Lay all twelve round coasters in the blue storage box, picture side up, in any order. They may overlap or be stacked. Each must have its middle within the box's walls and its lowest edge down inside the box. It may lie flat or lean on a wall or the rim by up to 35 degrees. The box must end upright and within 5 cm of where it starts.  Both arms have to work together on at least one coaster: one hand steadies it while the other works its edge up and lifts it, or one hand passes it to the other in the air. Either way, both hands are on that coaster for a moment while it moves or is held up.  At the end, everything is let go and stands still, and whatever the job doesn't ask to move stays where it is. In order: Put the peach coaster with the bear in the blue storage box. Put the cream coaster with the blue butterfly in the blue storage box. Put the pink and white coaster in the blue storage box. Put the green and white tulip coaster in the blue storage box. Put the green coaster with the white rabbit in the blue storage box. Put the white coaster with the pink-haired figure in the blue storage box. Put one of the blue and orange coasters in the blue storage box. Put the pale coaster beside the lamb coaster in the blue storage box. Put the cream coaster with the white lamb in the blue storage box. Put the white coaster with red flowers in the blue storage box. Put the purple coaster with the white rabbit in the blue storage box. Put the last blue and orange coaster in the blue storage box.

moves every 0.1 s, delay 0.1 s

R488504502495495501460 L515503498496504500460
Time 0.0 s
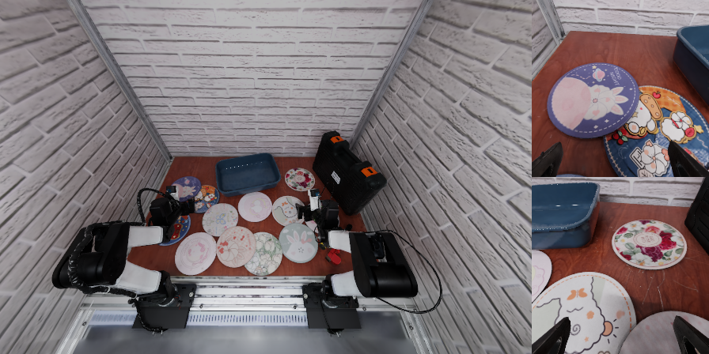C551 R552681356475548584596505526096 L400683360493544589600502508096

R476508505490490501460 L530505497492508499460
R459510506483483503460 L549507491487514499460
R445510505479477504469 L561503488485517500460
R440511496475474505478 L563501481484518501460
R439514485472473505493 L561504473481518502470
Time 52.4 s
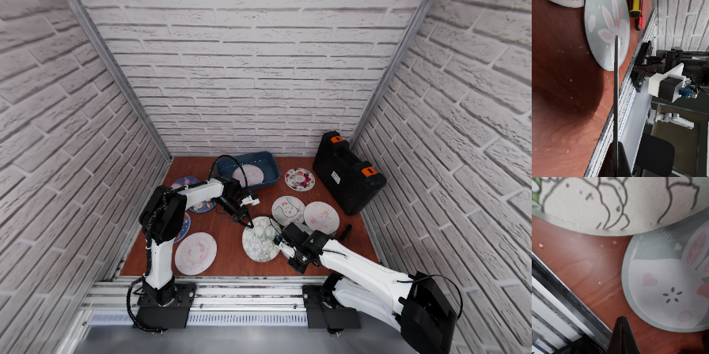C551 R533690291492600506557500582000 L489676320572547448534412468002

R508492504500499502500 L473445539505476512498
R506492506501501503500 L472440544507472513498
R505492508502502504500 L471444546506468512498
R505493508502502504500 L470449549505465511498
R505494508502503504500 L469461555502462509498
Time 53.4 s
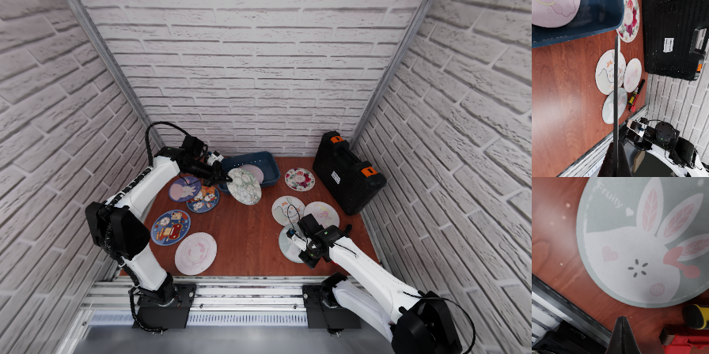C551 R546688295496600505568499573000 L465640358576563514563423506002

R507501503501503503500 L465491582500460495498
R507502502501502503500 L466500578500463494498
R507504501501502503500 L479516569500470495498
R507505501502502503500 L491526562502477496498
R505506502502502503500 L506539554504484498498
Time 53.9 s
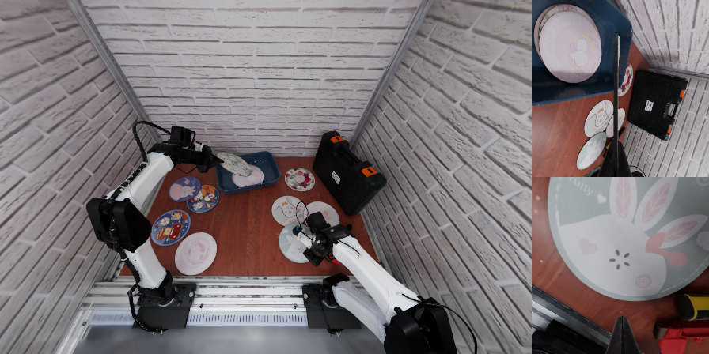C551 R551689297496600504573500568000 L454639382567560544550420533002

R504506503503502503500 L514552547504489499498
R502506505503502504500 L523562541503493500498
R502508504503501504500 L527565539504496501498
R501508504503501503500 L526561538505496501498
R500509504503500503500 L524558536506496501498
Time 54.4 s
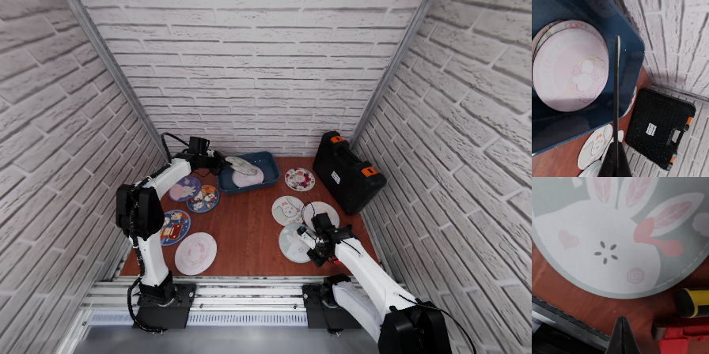C551 R555692296496600504577500564000 L461659395564560548545420540002

R499508504503500503500 L520548531507496501498
R499507505503500503500 L516540526507496501498
R497504504503499503500 L509524520507497501498
R496502504503499503500 L504513516506497501498
R496501504503499503500 L500507513505497501498
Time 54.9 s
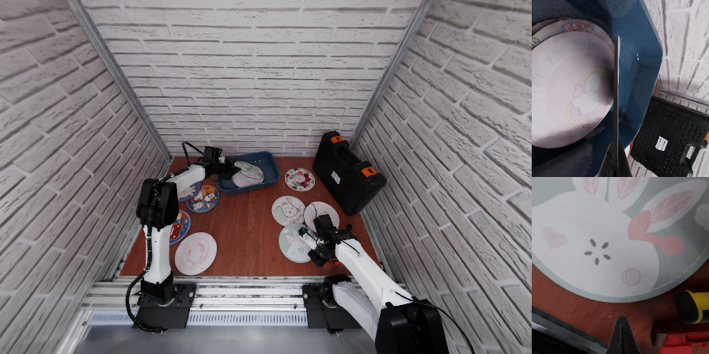C551 R556694296496600504578500563000 L468675401564559549545420539002

R496501503503499503500 L499507511504497501498
R496501503502499503500 L499508510504497502498
R496500502502499503500 L499508509504497502498
R497499503 L500509507503498502498
R498499502 L500508504
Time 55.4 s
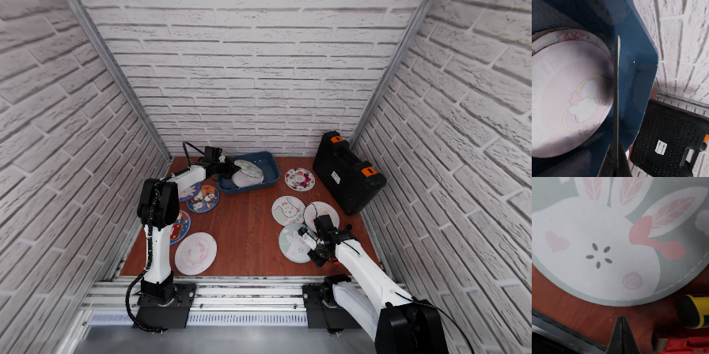C551 R555695297494600506578501563000 L468675404563558552545418537002

L501506501
L501503499
hold
hold
hold
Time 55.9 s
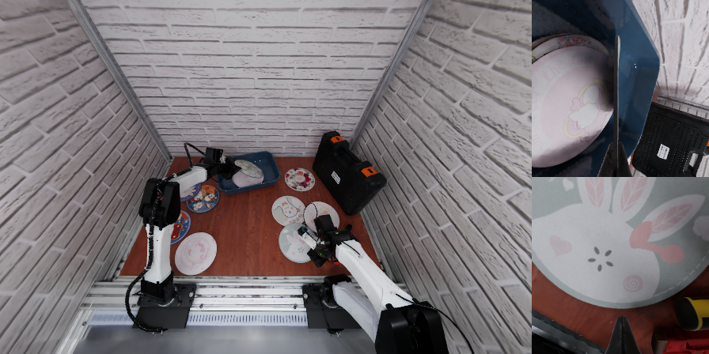C551 R555694297493600507577501563000 L468676405562558554545418536002

hold
L500502499498500501524
L499503499497500503524
L496512496495500505518
L494520495493500507500
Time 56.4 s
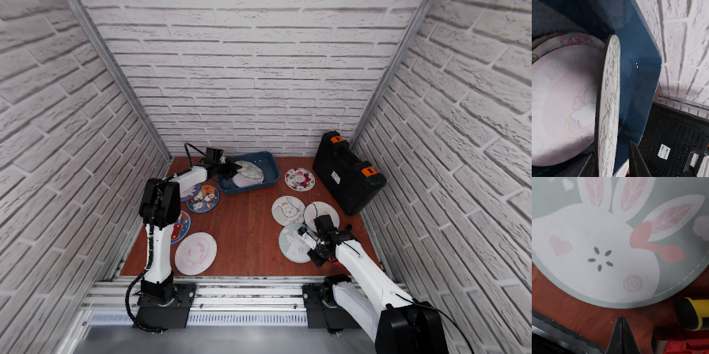C551 R555694297493600507577501563000 L468677404561559553546419537024

L491527494492500510500
L489532494490501512500
L489527494489501514500
L489520493488501515500
L487504489489501515500
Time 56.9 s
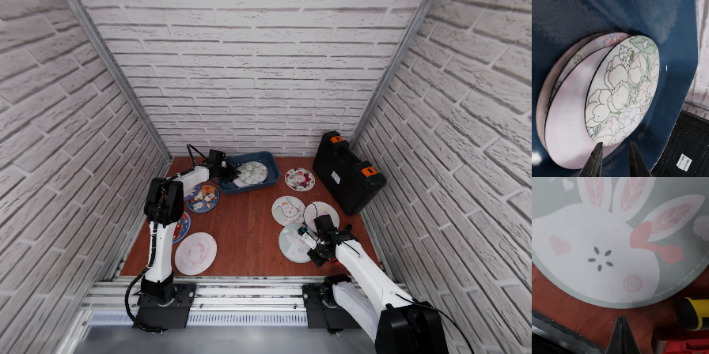C551 R555694297493600507577501563000 L465687402554571546554429545025

L485493484489501514500
L484479478491502510500
L485467474493503507500
L498458468496508504500
L512444466500512501500
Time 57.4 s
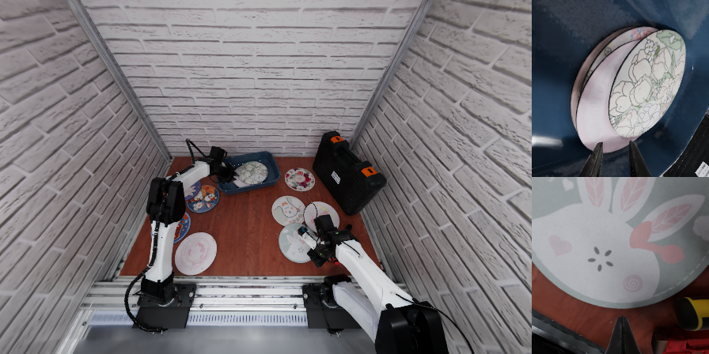C551 R555694297493600507577501563000 L462687397546582535564442551025

L531443461504519499500
L547451454504525497500
L556462446503529495500
L556470440502531494500
L551474437501531493500
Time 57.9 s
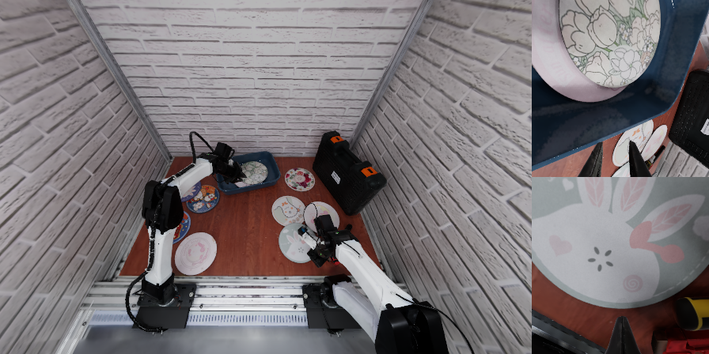C551 R555694297493600507577501563000 L477674383554580526574440532025

L549474437502532493500
L547478437502532492500
L546483435501532491500
L544493433499532491500
L542499433498532490500
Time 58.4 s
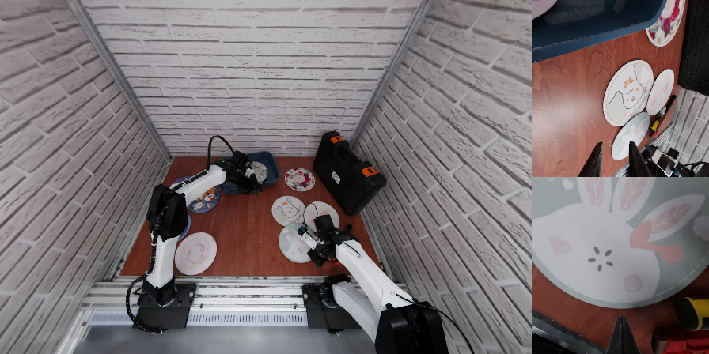C551 R555694297493600507577501563000 L498673361564576503576436501025

L539503433498531490500
L537510433497531490500
L532517437496528490500
L529523443496526490500
L522532457495520492500
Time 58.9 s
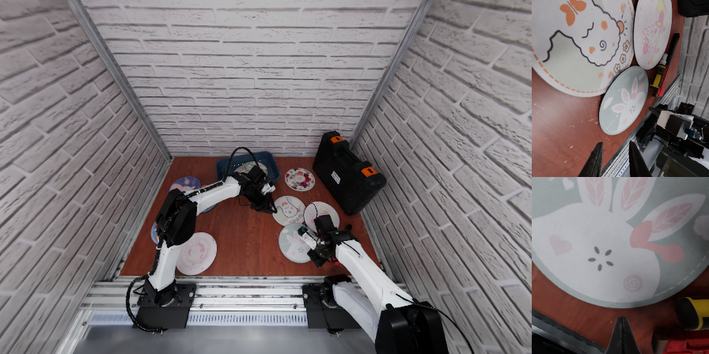C551 R555694297493600507577501563000 L514678336567570476565429475025

L518537470496515493500
L512533484497510494500
L508527492497506495500
L505513496498504496500
L503503496498502496500
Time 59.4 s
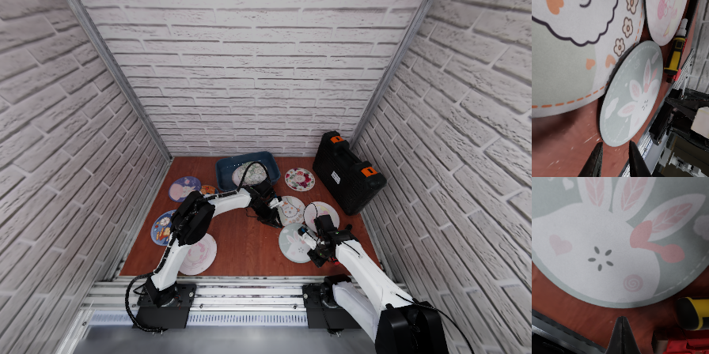C551 R555694297493600507577501563000 L519692327566567465558425467025

L501497495497502497500
L500497494497502498500
L500495494497502498500
L500496495497502498500
L499496495497501499500
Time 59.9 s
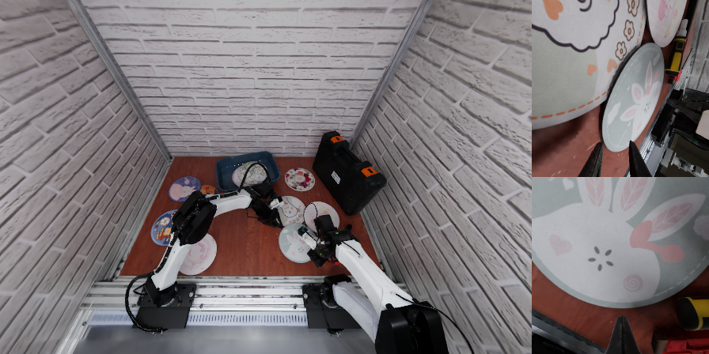C551 R555694297493600507577501563000 L520693327567565464556424466025

L499497496497501500500
L498498497
L499499498
hold
L501499502
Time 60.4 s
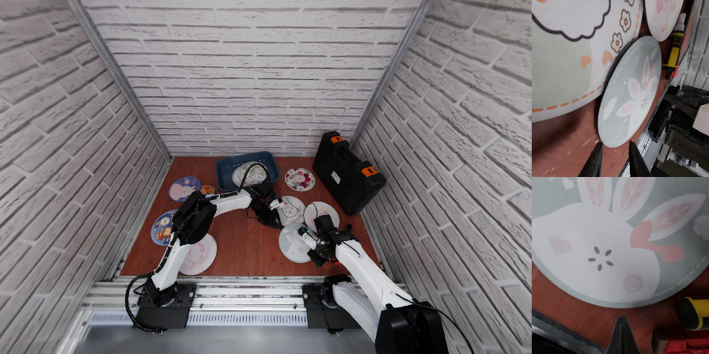C551 R555694297493600507577501563000 L520693326566564462555423468025

L501499502
L501499502
L501499502
hold
hold
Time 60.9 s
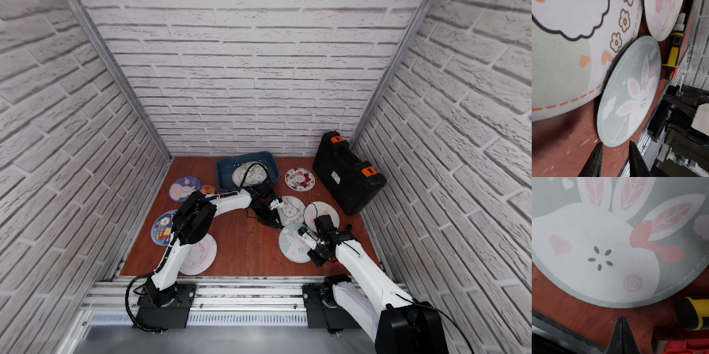C551 R555694297493600507577501563000 L520692326567564461555423468025

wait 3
R501506500 L498509503
R502511501 L495516506
R502514501 L496520506
R500513504 L498520504
R499510507 L498516505
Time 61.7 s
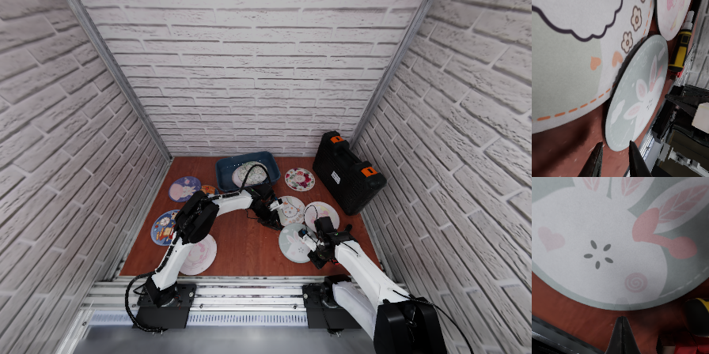C551 R556698296494600504578502562000 L519696326566564460556423468025

R499508507503499500500 L498515504
R499508505503499500500 L498512504
R500508502 L497511502
R500507501 L496510501
R500506501 L495510501
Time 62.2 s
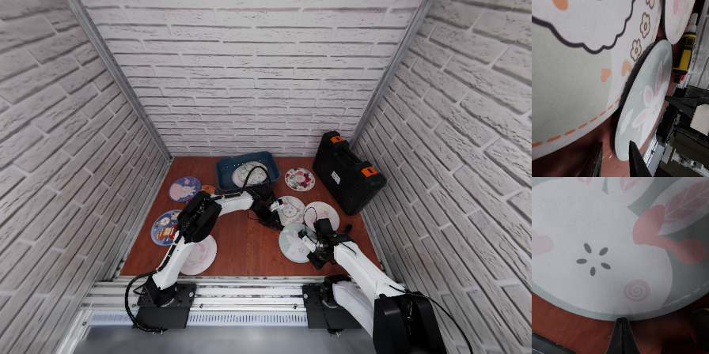C551 R556700296494600506578501563000 L520699327567564461554423467025

R500506501 L494510500
R500506501 L494510500
R500506501 L496510499
R500506501 L498510498
R500506501 L501510496500499503500
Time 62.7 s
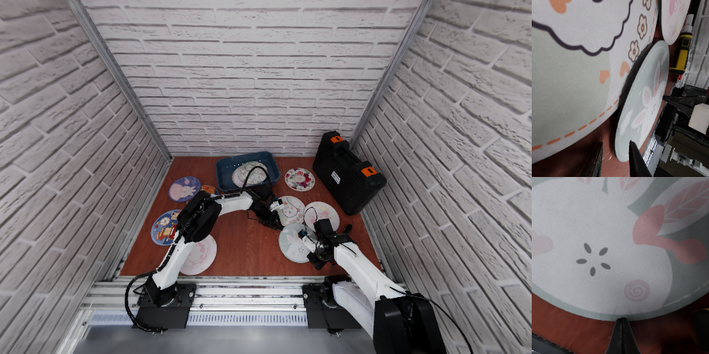C551 R556700296494600506578501563000 L520699327568562461552421467025

R500505501 L503510495500499503500
R500505501 L505509494500499504500
R500505501 L508509493500499504500
R500505501 L511508491500499504500
R500505501 L513507489500499504500
